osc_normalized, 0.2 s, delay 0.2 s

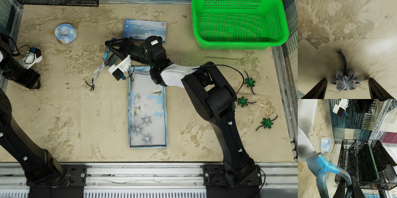R 451 132 131, 33 94 -2, -4 4 100, 8. L 349 457 17, -3 -1 -100, -42 -91 2, 70. Camera 1 -2 870, 31 -1 -95, 0 -100 1

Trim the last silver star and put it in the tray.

[0.000, 0.000, 0.000, 0.000, 0.000, 0.000, 1.00, 0.001, 0.002, 0.002, 0.000, -0.001, -0.008, -0.17]
